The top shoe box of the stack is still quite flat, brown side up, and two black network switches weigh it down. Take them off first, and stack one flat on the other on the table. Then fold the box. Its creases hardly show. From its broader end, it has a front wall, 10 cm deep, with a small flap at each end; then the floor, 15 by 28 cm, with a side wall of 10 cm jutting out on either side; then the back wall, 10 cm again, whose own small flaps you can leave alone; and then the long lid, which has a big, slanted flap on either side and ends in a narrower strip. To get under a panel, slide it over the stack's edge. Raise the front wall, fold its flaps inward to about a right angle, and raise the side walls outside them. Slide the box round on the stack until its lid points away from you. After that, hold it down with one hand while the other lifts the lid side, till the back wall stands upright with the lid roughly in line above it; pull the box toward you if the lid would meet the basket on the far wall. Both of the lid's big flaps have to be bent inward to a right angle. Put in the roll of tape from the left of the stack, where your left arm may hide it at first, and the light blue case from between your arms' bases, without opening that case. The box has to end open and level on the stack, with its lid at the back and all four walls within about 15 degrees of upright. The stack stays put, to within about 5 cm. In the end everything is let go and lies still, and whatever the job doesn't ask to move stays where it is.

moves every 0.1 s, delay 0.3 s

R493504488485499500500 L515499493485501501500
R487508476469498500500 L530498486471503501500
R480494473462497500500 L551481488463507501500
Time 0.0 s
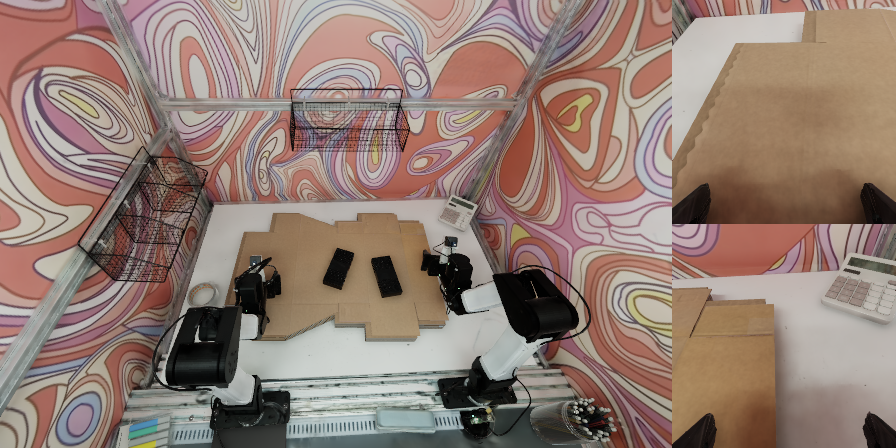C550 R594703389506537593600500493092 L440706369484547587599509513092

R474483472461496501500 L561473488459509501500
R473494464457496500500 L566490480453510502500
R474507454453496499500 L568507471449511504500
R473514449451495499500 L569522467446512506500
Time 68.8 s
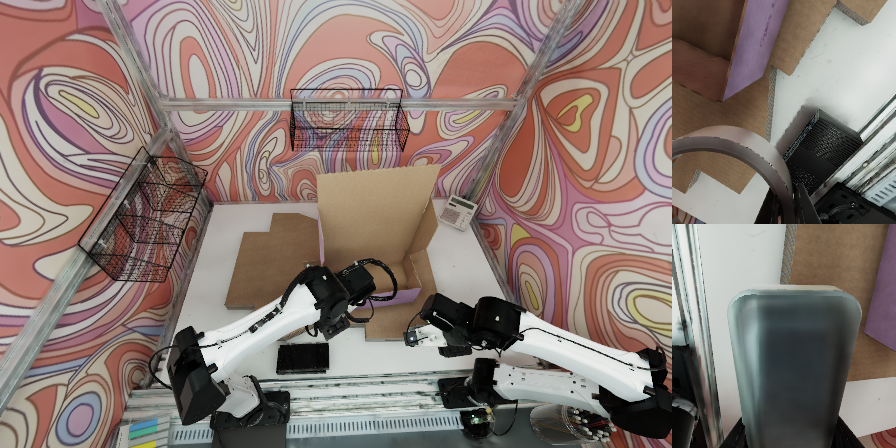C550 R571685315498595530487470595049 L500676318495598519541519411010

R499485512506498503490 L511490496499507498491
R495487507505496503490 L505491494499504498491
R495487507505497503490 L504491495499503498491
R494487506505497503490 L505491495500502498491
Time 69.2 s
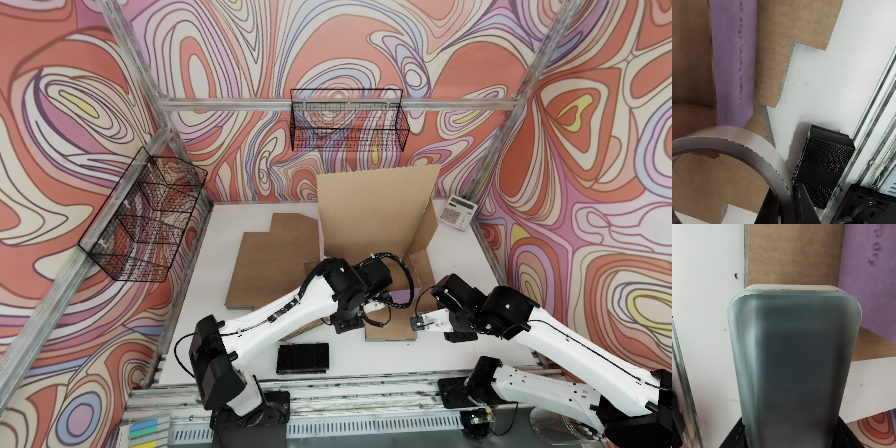C550 R575683320499594533489467594049 L507675319499599517524517404010

R494487506505498503490 L505491496500502498491
R495490505504499503490 L504493496
R498494503503499502490 L502496498
R500497502
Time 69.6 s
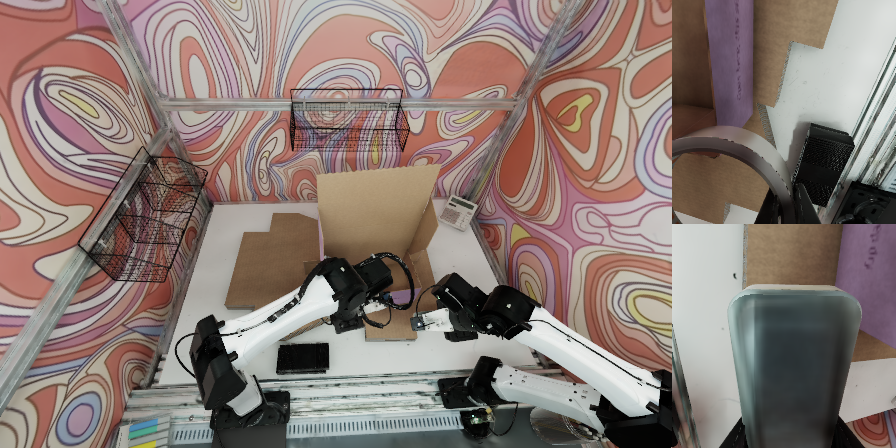C550 R574681321497594535487465593049 L508673318499599517522517404010

R500498501
hold
hold
hold
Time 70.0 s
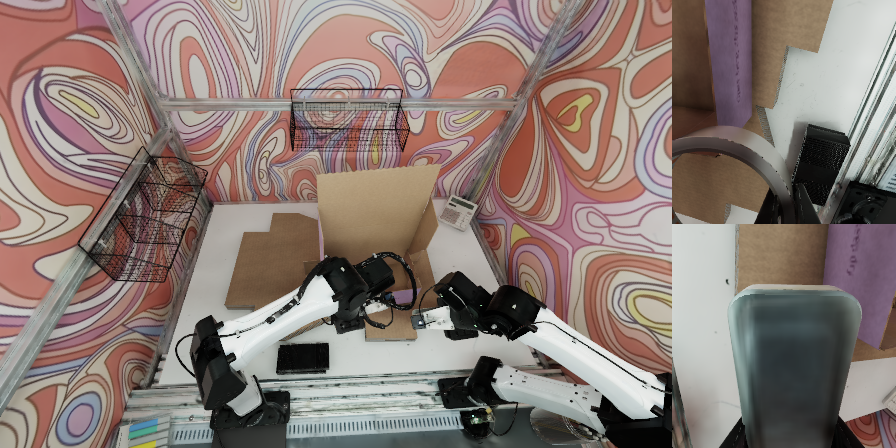C550 R573679322495593537487463592049 L508672318500599517522516404010

L510501517500503500491
L520502534500507500491
L522503553500507500491
L516505565500504500491
L511506568503501497491
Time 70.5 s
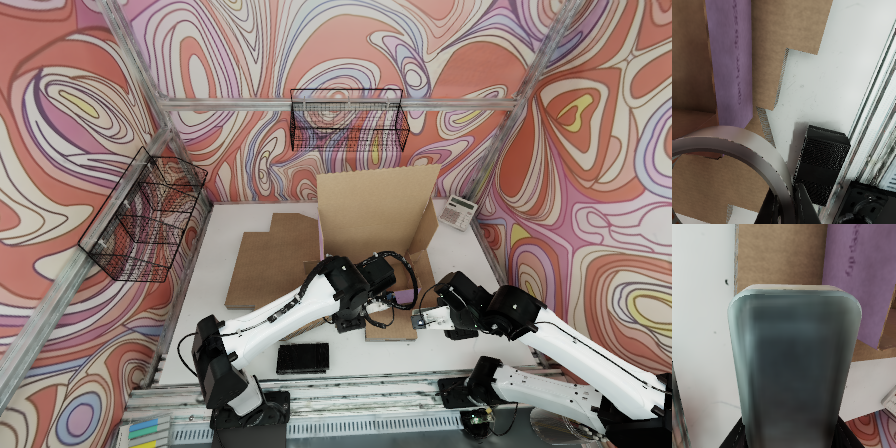C550 R573679322494593537487463592049 L512672321501599516519516403010

L510507566505500495491
L510521552506500494491
L513534543507499493491
L509548527505499495491
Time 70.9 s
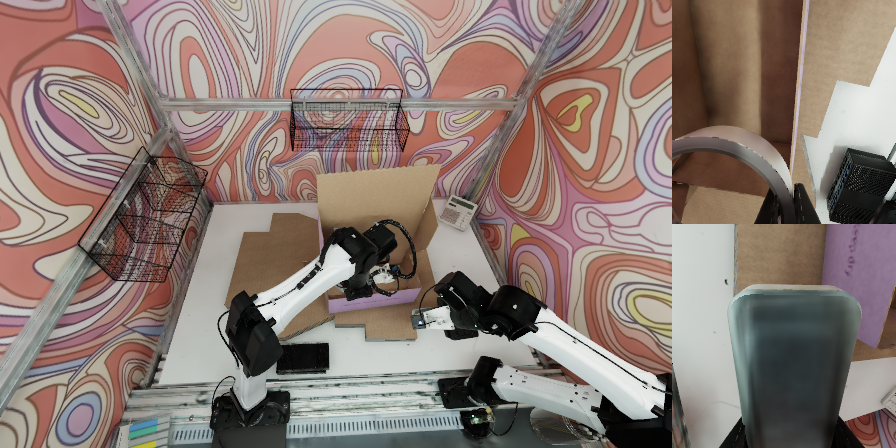C550 R573679322495593537487463592049 L515675342501598517519517403010

L505558518502499497491
L501552513500499499491
L498544511500499499491
L497533509500499499491
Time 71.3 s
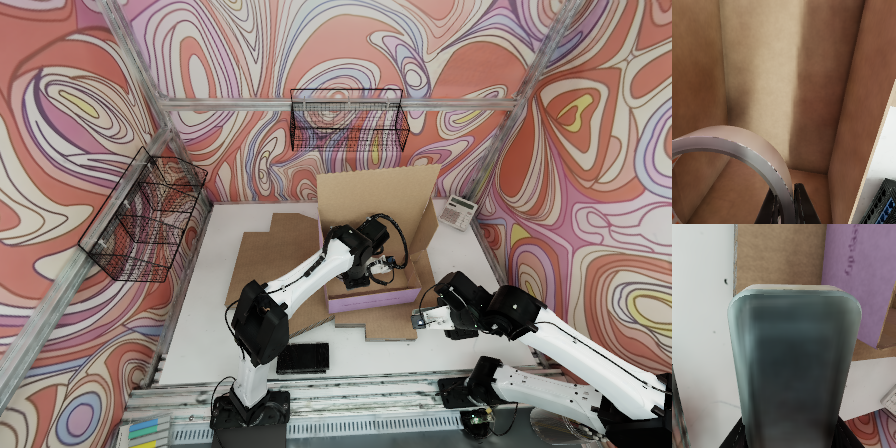C550 R573679322495593537487463592049 L516687350503598520520519404010

L495529505499499500491
L495520503499499501514
L494515501498499501507
L488511495496498504511
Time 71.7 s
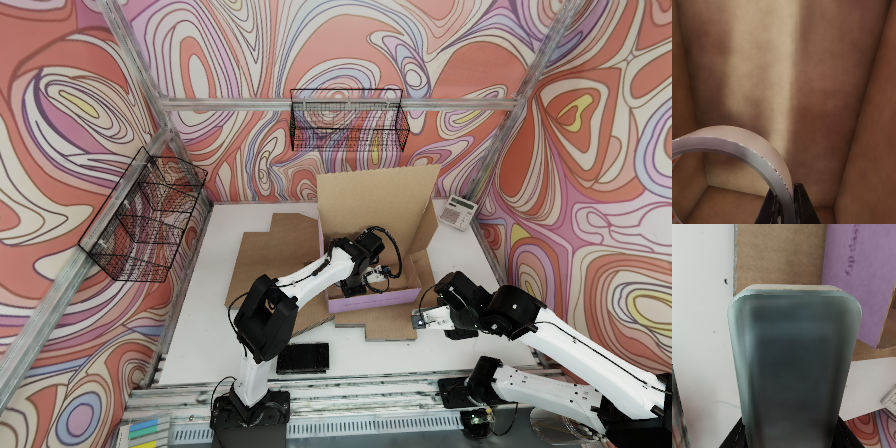C550 R573679322495593537487463592049 L515698351502598518520517404010

L483510489494498506500
L478487482492498508500
L476463476491497509500
L485443480496496504500
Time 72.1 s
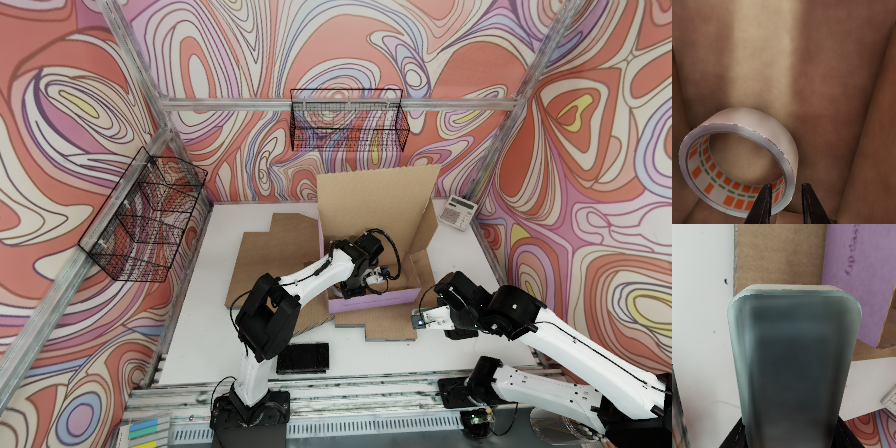C550 R573679322495593537487463592049 L514700350501599517520516403021

L493434484500495500500
L494447470503494497500
L494459457504493496500
L489475441503493497500
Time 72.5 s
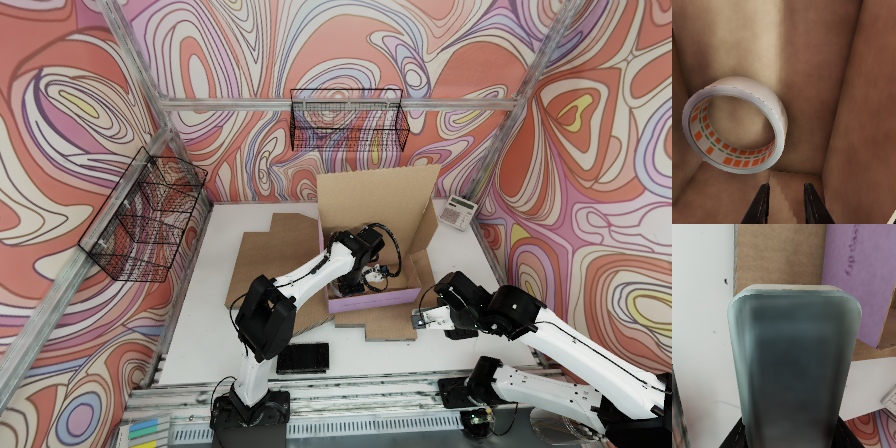C550 R573679322495593537487463592049 L513685346498599513521514403021

L484486435501493497500
R498499503501501501490 L475495446499488496510
R495498505503501502490 L469499459499484495510
R476496521503501503490 L458502472498478493520
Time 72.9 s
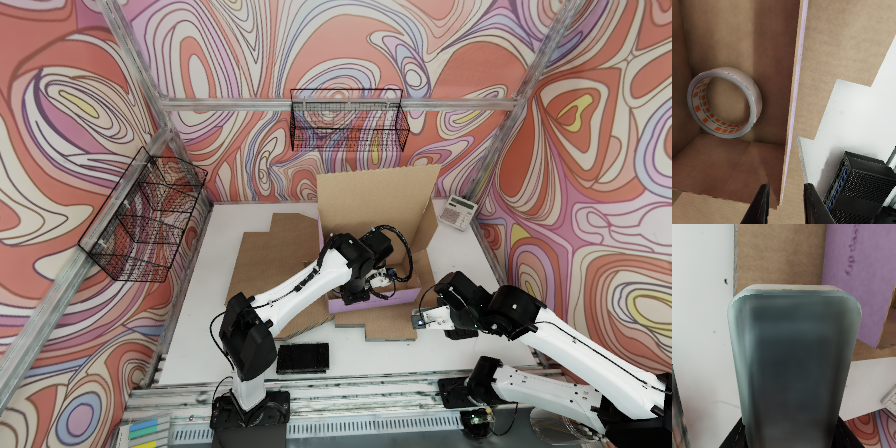C550 R573679322495593537487463592049 L513677330502599516522515404021

R459494536504502504490 L451505478498475492516
R442494548502500503490 L444507480497473491524
R434497552501499502490 L440507483497472491517
R442496556501497502490 L449507486498477492517
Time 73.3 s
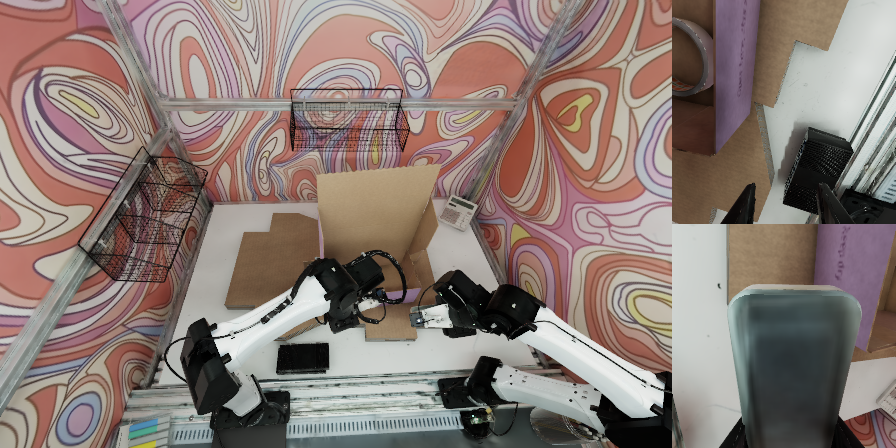C550 R566678328494592538487461591049 L499677316504599515539512409049

R452493559502496503490 L458507489499482494509
R467495564503497503490 L476507493499489497505
R477499568504498504490 L488507497499494499500
R482515558505499505490 L496507499498497500500
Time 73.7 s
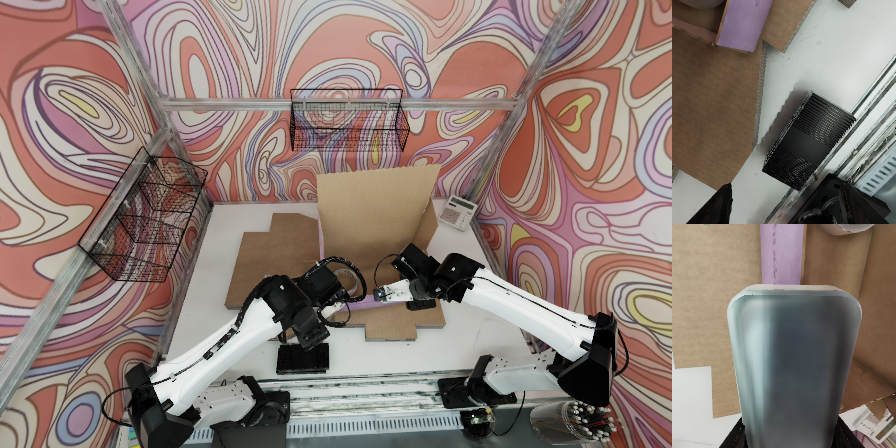C550 R549678344494592538485462591049 L484677312509598517557509419069

R483528548506499506490 L497507499498497500500
R487545530503498505490 L497507499498497500500
R491558519501498503490 L497507499
R496558508498498501490 L497507499499497500500
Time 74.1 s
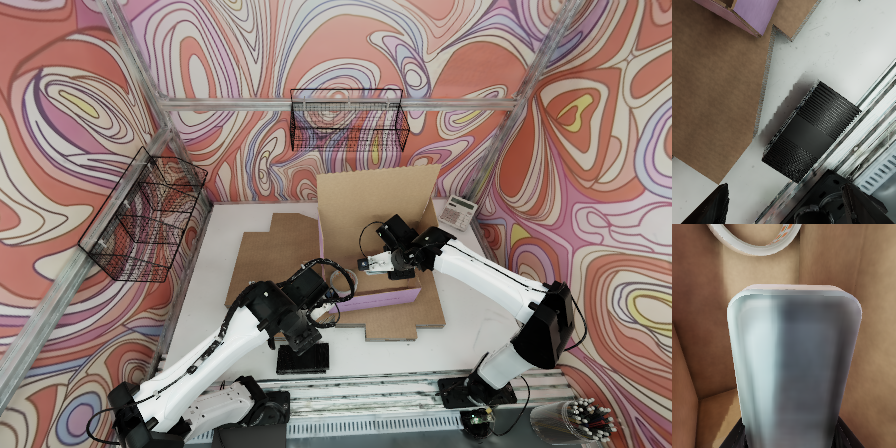C550 R544680364494590543489457589049 L482677311509598517560508420070

R499551505497499500490 L498505500
R500538502497499500490 L499502501
R501532499497499500490
R503524495496499500514
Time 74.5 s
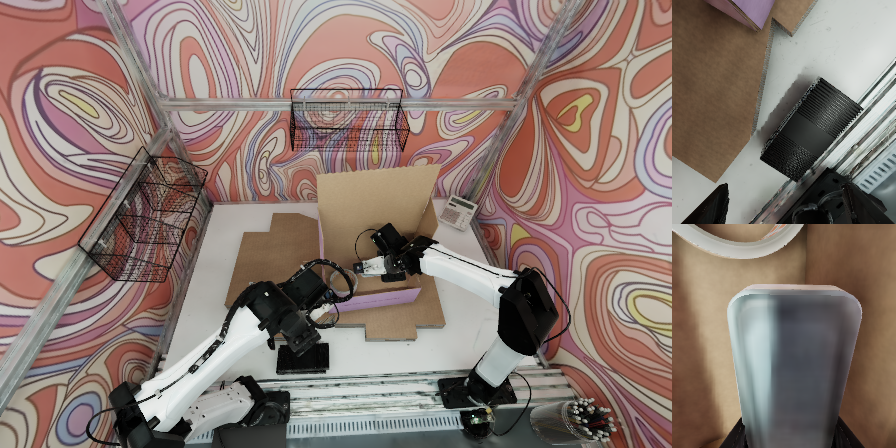C550 R543699368495591541488459590049 L481678311508599515561507421070

R504518492495499499506
R507514487493499498509
R511515482491499496500
R515496472489500494500
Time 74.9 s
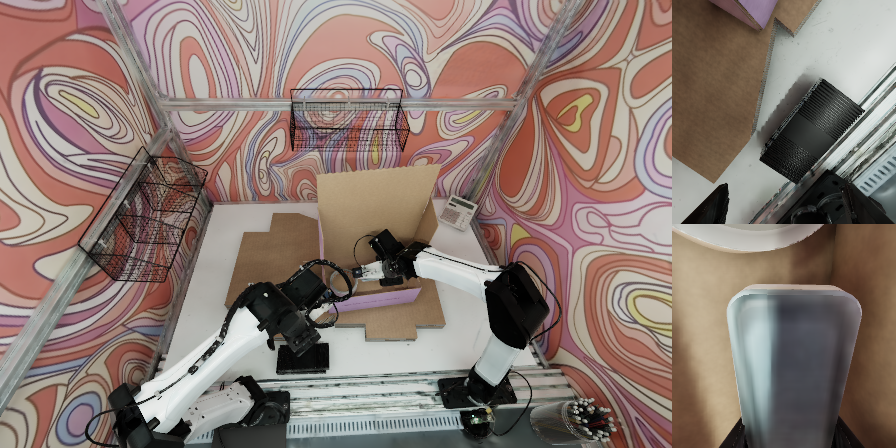C550 R543704369495591540488459591058 L481678311509598516562508422070

R519475463487500492500
R517450463490501494500
R512429468495502498500
R509431464499503501500
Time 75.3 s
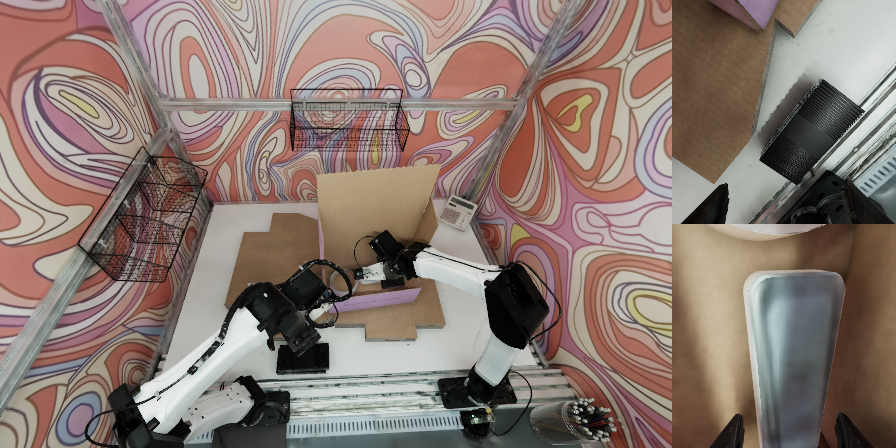C550 R546704365500594534486466593057 L481678311509598516562508422070

R510445457499504501500
R514470443498503500500
R515483436498502499500
R526495436497498498505
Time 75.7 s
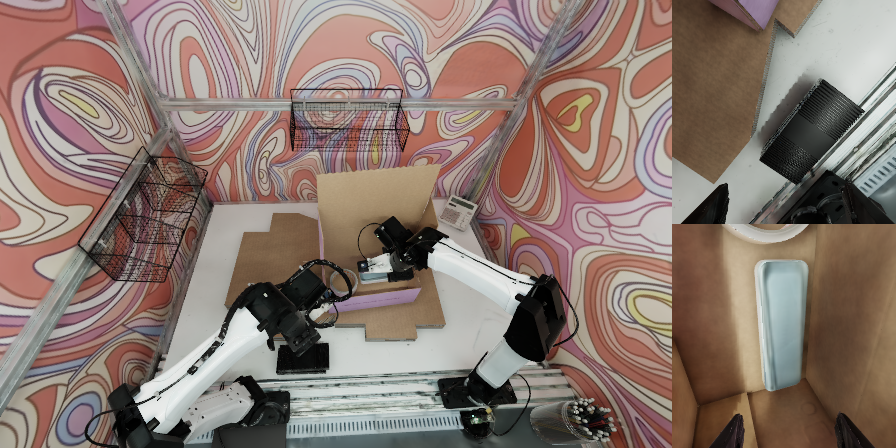C550 R546680359497593538488462592057 L481678311509598516562508422070

R538502441496494497505
R556509453495492497509
R567512460494489497507
R575514465494490498511
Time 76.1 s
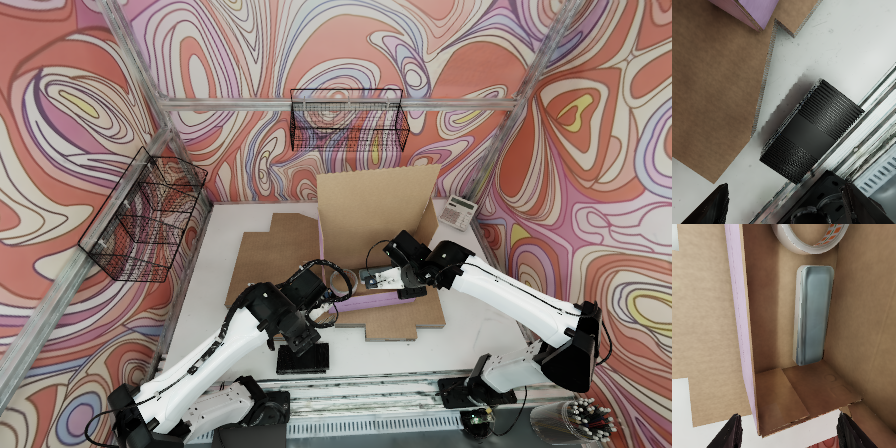C550 R550674341493592539485461591062 L481678311509598516562508422070

R574515465494490498508
R564515471496497498508
R553514478497503499505
R528514485495501499500
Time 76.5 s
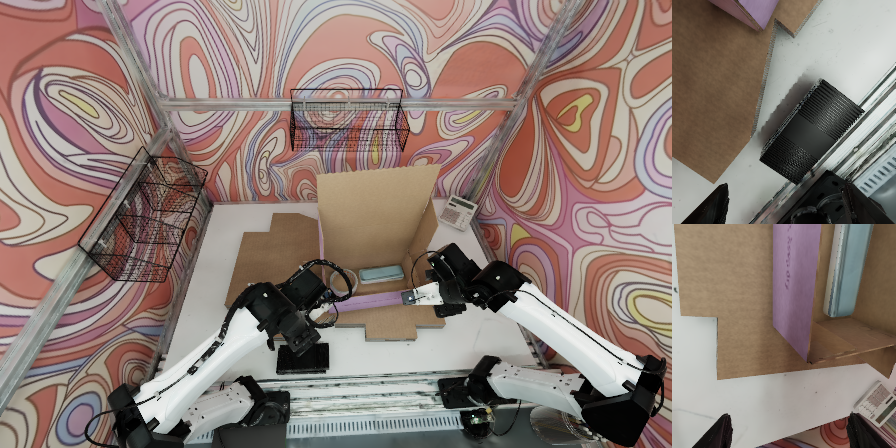C550 R576675334493591540485460590075 L481678311509598516562508422070

R509513488494497500500
R496512490494494500500
R495512490494495501500
R496512491494496501500
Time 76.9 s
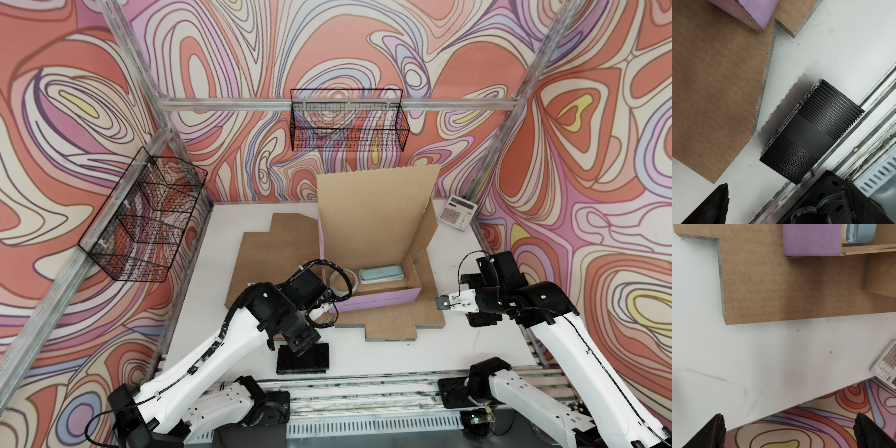C550 R590675331498590543491457590080 L481678311509598516562508422070

R496512491494497501500
R497510492495498501500
R498506494497499501500
R499503497
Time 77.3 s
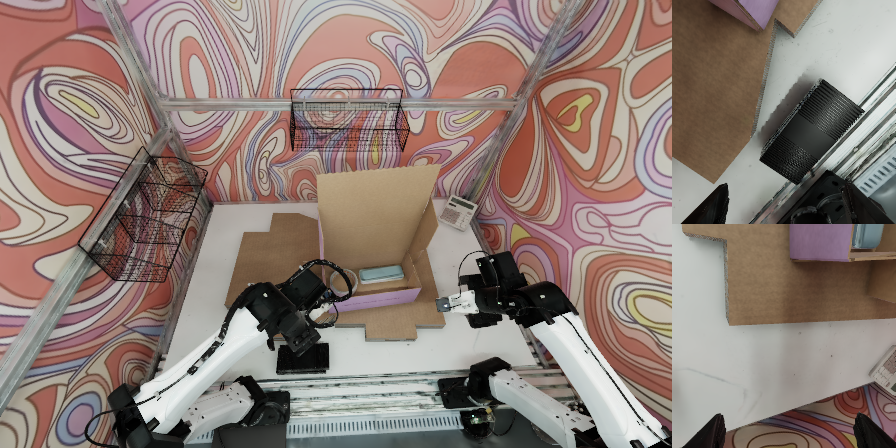C550 R590676330496591541489459590080 L481678311509598516562508422070

hold
hold
hold
hold
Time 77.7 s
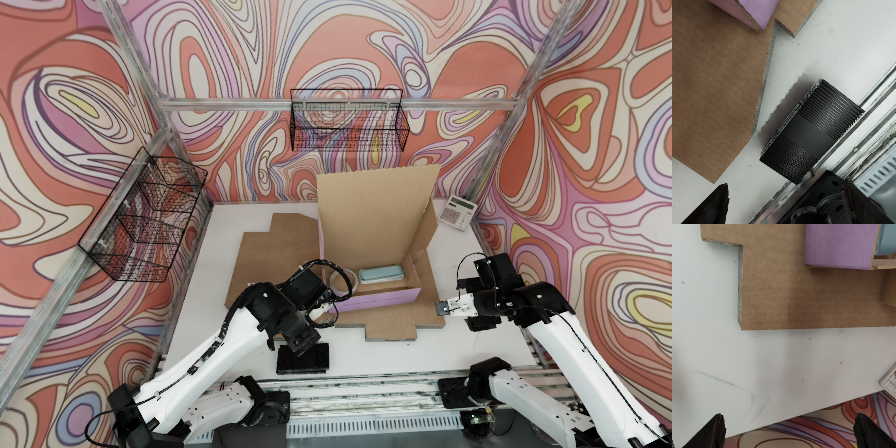C550 R589678329495592538488461591080 L481678311509598516562508422070

hold
hold
hold
hold
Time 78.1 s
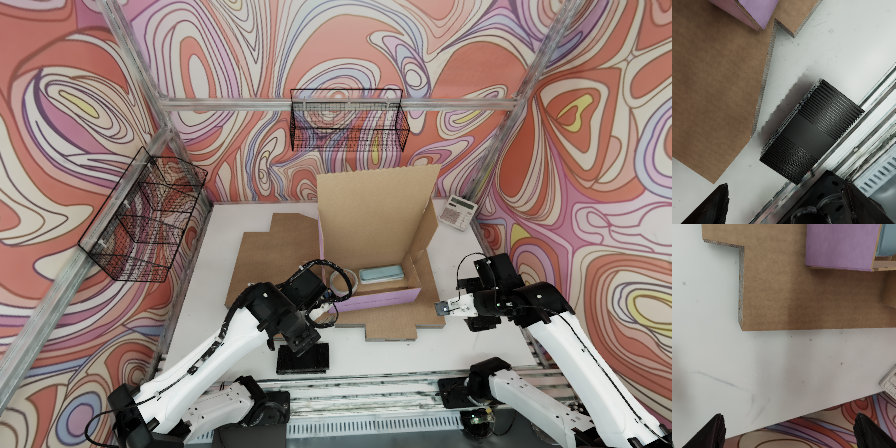C550 R589678329495592538488462592080 L481678311509598516562508422070

hold
hold
hold
hold
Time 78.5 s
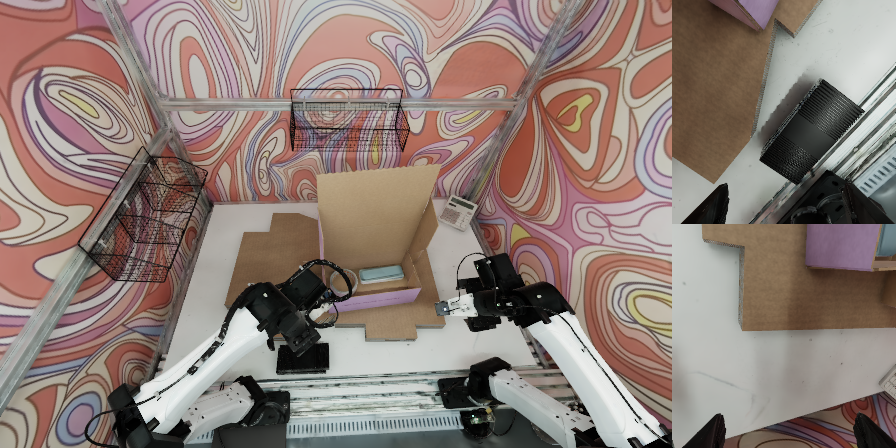C550 R589678329495592538488462592080 L481678311509598516562508422070

hold
hold
hold
hold
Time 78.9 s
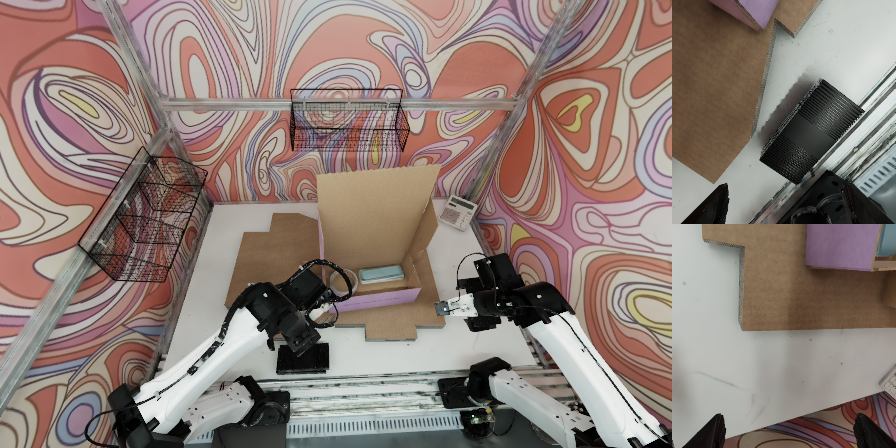C550 R589678329495592538488462592080 L481678311509598516562508422070

done
